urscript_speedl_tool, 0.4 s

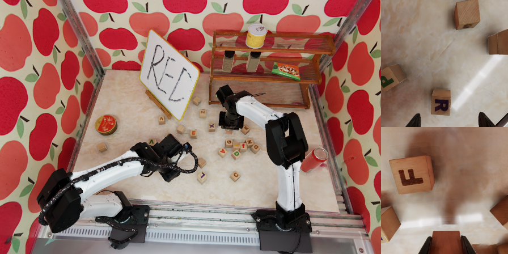R 165 908 529, 4 99 14, 99 -2 -15, 30. L -80 867 320, 24 95 20, 59 2 -81, 55. Camera 955, -1 86 51, 100 1 0

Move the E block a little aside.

speedl(in_tool([-0.003, 0.000, 0.019, 0.00, 0.02, -0.01]), a=5) # right
rq_move(211) # right
speedl(in_tool([-0.030, -0.014, 0.030, -0.01, 0.01, 0.04]), a=5) # left
rq_move(105) # left
